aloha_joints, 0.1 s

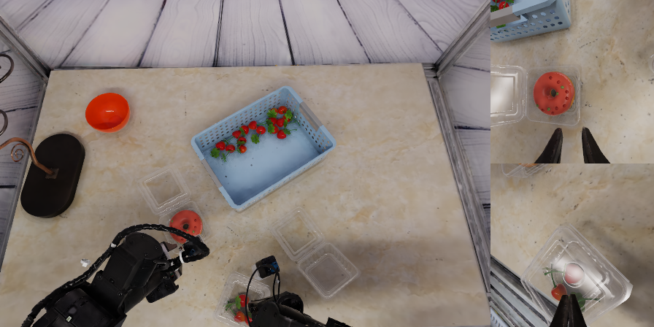R joints 69 77 32 -11 1 54, 121 -14 56, 25 52 -82, 31 -84 -44, 0. L joints -35 63 35 -30 0 29, 225 147 97, 44 -31 -84, -84 -47 -27, 18. Camera 156 7 761, 37 -1 -93, -2 -100 0
[-0.614, 1.100, 0.611, -0.519, 0.000, 0.500, 0.21, 1.209, 1.353, 0.560, -0.187, 0.015, 0.939, 0.00]

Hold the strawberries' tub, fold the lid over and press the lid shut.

[-0.622, 1.103, 0.605, -0.517, -0.008, 0.500, 0.21, 1.211, 1.349, 0.565, -0.211, 0.017, 0.940, 0.00]
